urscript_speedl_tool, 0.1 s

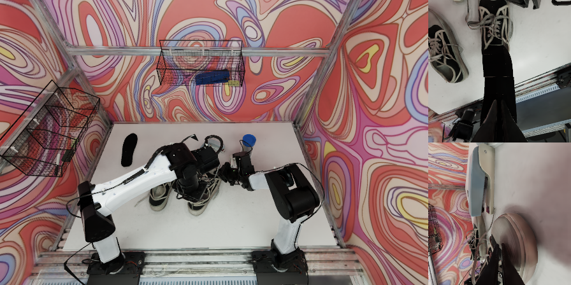R 12 824 482, -72 56 40, 53 83 -19, 3. L -78 669 299, 1 100 4, 91 1 -42, 6. Camera 873, 0 78 63, 100 0 0

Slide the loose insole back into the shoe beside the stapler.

speedl(in_tool([-0.004, -0.001, 0.000, 0.00, 0.00, 0.00]), a=5) # right
rq_move(247) # right
speedl(in_tool([0.000, 0.001, -0.004, 0.00, 0.00, 0.00]), a=5) # left
rq_move(255) # left
